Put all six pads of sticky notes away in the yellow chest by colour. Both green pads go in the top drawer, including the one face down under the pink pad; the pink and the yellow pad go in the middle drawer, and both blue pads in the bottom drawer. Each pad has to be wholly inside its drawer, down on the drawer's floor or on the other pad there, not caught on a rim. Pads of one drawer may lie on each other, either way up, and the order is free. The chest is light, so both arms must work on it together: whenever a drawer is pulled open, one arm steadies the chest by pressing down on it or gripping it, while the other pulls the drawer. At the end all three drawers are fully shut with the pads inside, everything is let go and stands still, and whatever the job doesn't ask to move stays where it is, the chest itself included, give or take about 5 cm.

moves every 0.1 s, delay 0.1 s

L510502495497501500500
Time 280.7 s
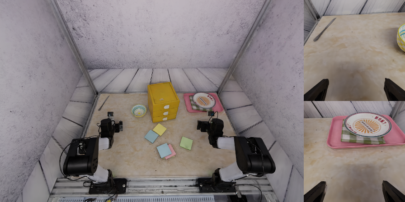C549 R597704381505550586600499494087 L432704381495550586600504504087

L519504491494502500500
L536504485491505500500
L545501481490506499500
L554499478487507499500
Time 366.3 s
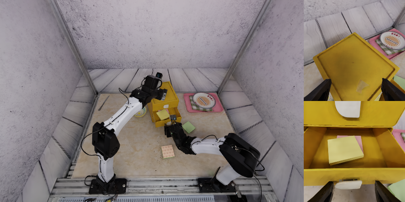C549 R531695373484543589598497519063 L513649407538553576589499455078

R479498549502495502500 L499516557509502497500
R481498540502495502500 L501506544509503497500
R483499532501495502500 L501502536508503498500
R486500524501495502500 L503502525506502499500
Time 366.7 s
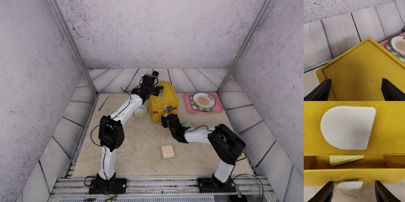C549 R527694388483542589598497519063 L510656422538549578590499457078

R488501520500496502500 L505505518504502500500
R491504512500496501500 L505508513503502500500
R493505507499497500500 L505509512503502500500
R495505505500497500500 L504510512
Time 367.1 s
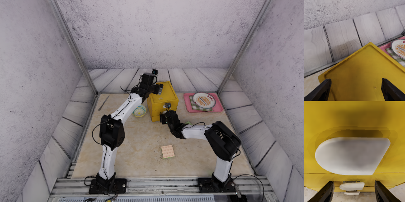C549 R525693393482541589598499520063 L509654424539547580590499457078

R495505505500497501500 L504511511
R497505497500497501500 L503512510
R499505489500497501500 L501508507
R501506485498497500500 L499501504
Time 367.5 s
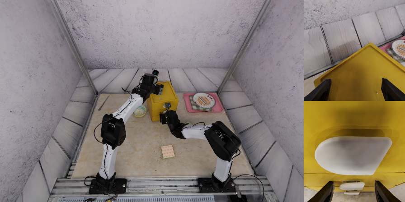C549 R525693393482541589598499521063 L511657426540546579589500455078

R501506482496497499500 L499495501
R501498483495498500500 L500493500
R500494483494498500500 L500494499
R500495481492498500500 L500496499
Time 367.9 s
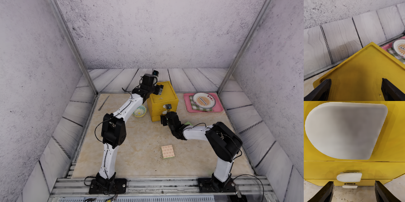C549 R526695391482544588598497521063 L510658427540546580589500455078

R499498481490497499500 L500496499
R499495481489497499500 L500497499
R498490482489497499500 L500497499
R498483482490498499500 L500498499
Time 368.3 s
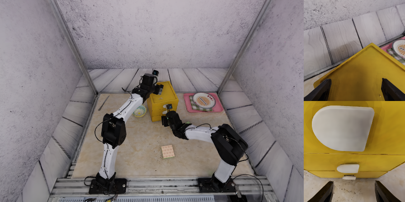C549 R528693387483552584598497521063 L510657427540545580589500455078

R498479481490498499500
R498476481489498499500
R499474481489498499500
R499474483491499499500
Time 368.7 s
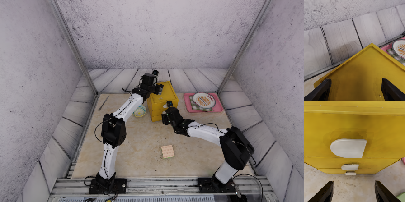C549 R528685385484558580598497522063 L511657427540545580589500455078

R499476483492499499500
R499482485494499500500
R499485487495499500500
R499491489496499501500
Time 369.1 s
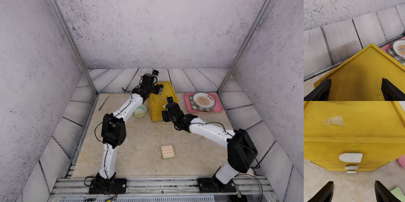C549 R528677383485561577598497521063 L511657427540545580589500455078

R497493491497498501500
R497495492498498502500
R496495493
R496494494500498502500
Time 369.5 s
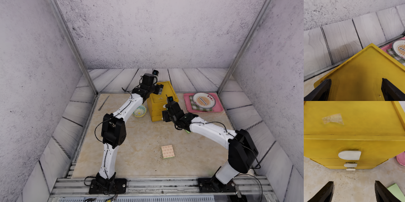C549 R528677382486564576598497521063 L511657427540545580589500455078

R496493494500498502500
R496493495
R497496496
R498498498
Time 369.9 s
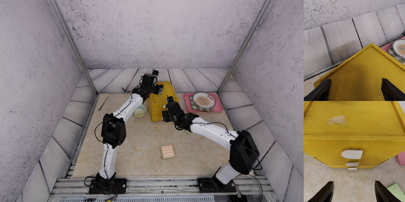C549 R528676381484564575597498523063 L510657427540545580589500455078

hold
hold
hold
hold
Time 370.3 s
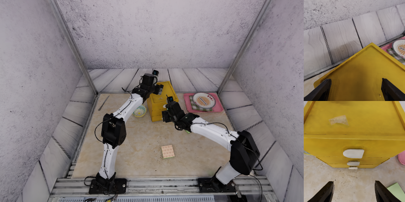C549 R527675381483564575597499523063 L510657427540545580589500455078

R498500507 L500504500
R496501513499501500500 L500510500
R494502520498501499500 L500517500
R493510524496501498500 L500524500
R496518522494501497495 L500524500
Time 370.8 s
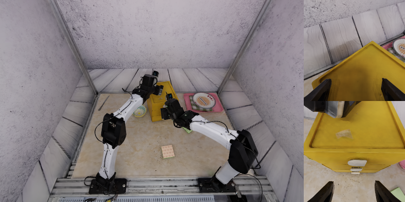C549 R524671384481561577597501523063 L510660427540546579589500455078

R500520520494501496495 L500520501
R501517518495501496500 L501515501503500499500
R500515518496500497500 L500520499
R500516518497500497500 L499520499
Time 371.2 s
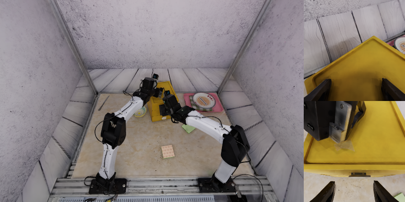C549 R522671390482563575597501523059 L511664427540544580589501455078

R501517517497500497500 L499520498
R502517512497500496500 L499520498496500502500
R503516509497500496500 L499521498496500502500
R503515508498500497500 L498520498496500502500
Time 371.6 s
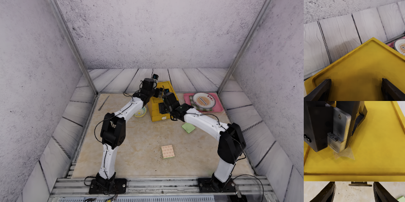C549 R522672393482564574597501522059 L511664428541542581589501455078

R503515508498500497500 L499520498496500502500
R503515508499500497468 L499520498496500502500
R503514508499500497468 L499520498495500502500
R501512507499500498483 L499520497495500502500
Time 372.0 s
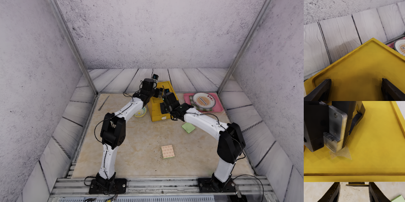C549 R523672393484565574598500521039 L511664428541541582589501455078

R497511505499499499492 L499519497494500502500
R499511498499500499492 L499519497494500501500
R501511490499500499492 L499518496494500501500
R505512475 L499518496494500501500
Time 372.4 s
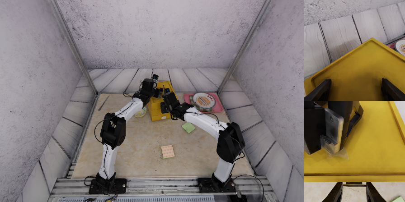C549 R523672394484565574598500521035 L511664428540540582589502455078

R509512461 L499518496494500501500
R514512444497501498490 L500517497494500501500
R516513434495501497490 L500516497494500501500
R518513431494502497490 L500516497494500501500
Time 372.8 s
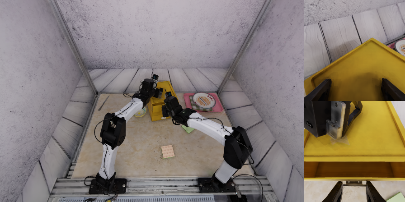C549 R525672386482562577598501522035 L511664428540540582589502455078

R518513431494502497490 L500516497494500501500
R518513432494502496490 L500516497494500501500
R519513432494501496490 L500516497494500501500
R519513438494501496490 L499516497495500501500
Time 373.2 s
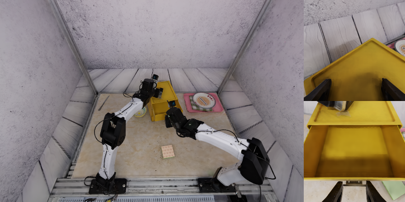C549 R528672368483562577598501521035 L511664428541540582589502455078

R518512443494501496490 L499516497495500501500
R515512454495500496490 L499516498495500501500
R514512462495500496490 L499516498495500501500
R512511473495500496490 L499516498495499501500
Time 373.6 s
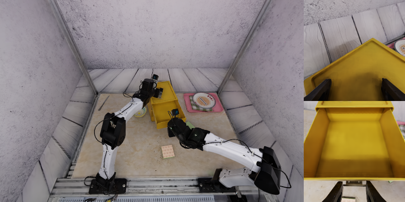C549 R531672355483562577598501521035 L511664428541540582589502455078

R510511480495499496490 L499516498495499501500
R509511484496499496536 L499516498495499501500
R509511485496499496536 L499516498495499502500
R510510486496500497523 L499516498495499502500
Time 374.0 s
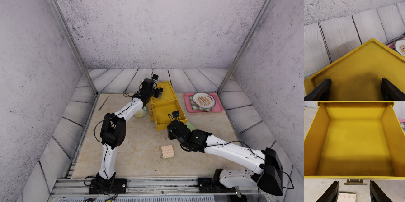C549 R531673352483563576598500522058 L511664428541540582589502455078

R511506489497501498500 L499516498495499502500
R510497487 L498516498495499501500
R509488485 L498516499495499502500
R506484485 L498516499495499502500
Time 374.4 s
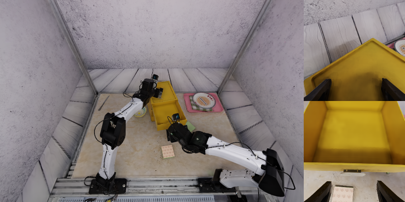C549 R533676348484567573597498523070 L511664428541540582589502455078

R505481488 L498516498495499502500
R504482494503502501500 L498516498495499502500
R505485499503503501500 L498516498495499502500
R506488502503503501500 L498516498495499502500
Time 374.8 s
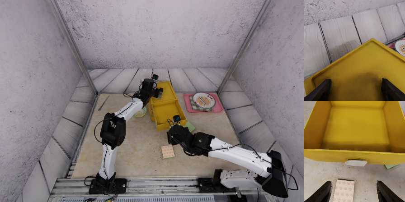C549 R533674344483568571597498525070 L511664428541540582589502455078

R505488503504503501500 L498516498495499502500
R504487503504503502500 L498516498495499502500
R504487503504503502500 L498516498495499502500
R503488503504503502500 L499516498495499502500
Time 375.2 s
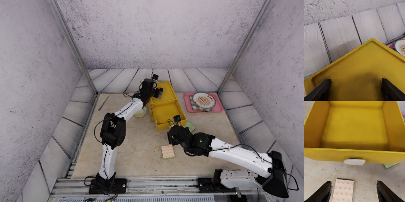C549 R534673344484568572597498524070 L511664428541540582589502455078

R502492502503502501500 L498516498495499502500
R501497501 L498516498495499502500
L498516499495499502500
L498516498495499502500
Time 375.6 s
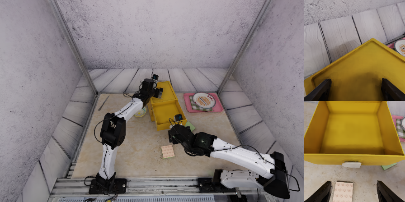C549 R534671345485565574598498521070 L511664428541540582589502455078

L498516498495499502500
L498516498495499501500
R509504498496496499500 L498509498494499502500
R519508495492493498500 L498501497494499502500
R537515494488488496500 L498491497494499502500
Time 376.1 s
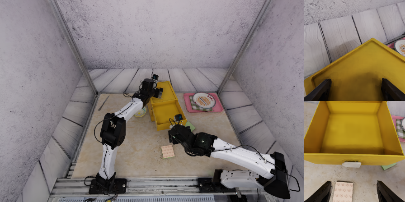C549 R535670345484566574598499522070 L511664427541541582589501455078

R549524492484485494500 L498481499496499502500
R554533493482482492500 L499476502
R550535493481478492500 L500469506503499500500
R544539497482476493506 L500466501506498499500
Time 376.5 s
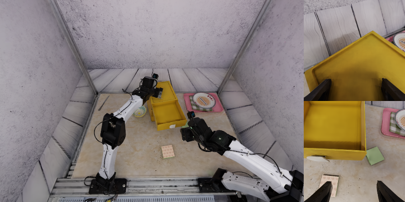C549 R554672347483573566597499525070 L510664425539552576589499455078

R537539500483475494506 L500462495508496499500
R528541507485474495505 L498458480507493500500
R522542515487474497500 L496455463505490500500
R514545526489475498511 L495451444503488501500
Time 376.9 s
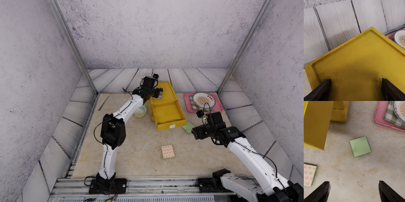C549 R572681351484583553594497534076 L510664420536556574590499457078

R507543536493477500510 L493447436503485501500
R494539545498479502505 L491446433504483501500
R486533553503482504500 L490445434505481500500
R480525551506486505500 L491447435507480499500
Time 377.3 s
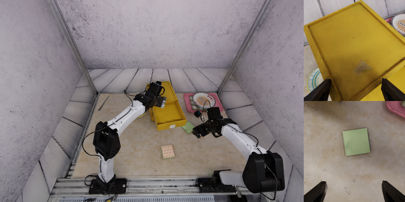C549 R577697360480591537587499549086 L510663395524569569594501466078

R479521547506489506500 L492449437508479497500
R480515535505491506500 L494457437508479495500
R480512527504492506500 L495464438507478494500
R483507515503493505500 L499474441507478493509
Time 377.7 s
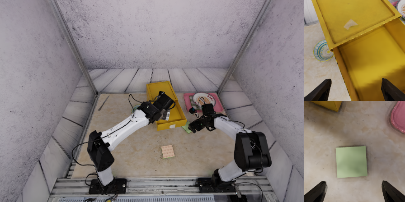C549 R574705373477589538584498555086 L511661369509575565597507478078

R487505507502495505500 L502482444507478492509
R490503503501496505500 L507494450507479490505
R491503501500496505500 L512505455507480488500
R491504499499496505500 L518521465507482488500
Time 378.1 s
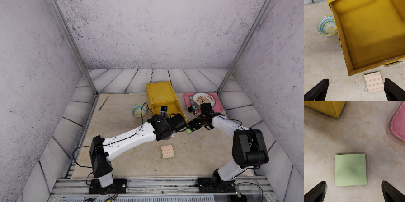C549 R573705376476588540583497556086 L512666345496579562599511493086

R491505499499496505500 L526532473507484487500
R493505499499496504500 L532542485507487487500
R496504498499497502500 L537546492508489486500
R498503498 L541543502509492484500
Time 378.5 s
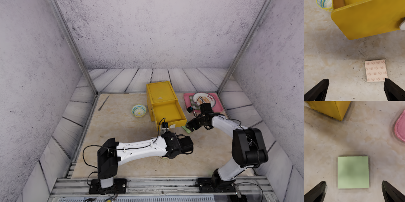C549 R571706377472587540581500558086 L513684331484580558599515506086

R500502499 L544540507509495482500
R501502499 L544531512509497482500
R501502499 L544524514509499483500
R501502499 L542514514509501484500
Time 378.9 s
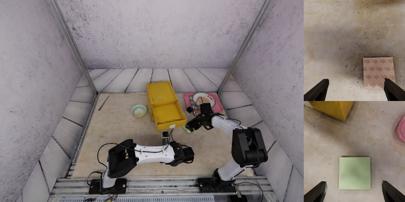C549 R570706376470587539580501560086 L516703329479580557598516514086

R501501499 L538508513509502485500
R501501499 L534497512508502486500
R501501499 L533490512508502486500
R501501499 L531485512508503486500
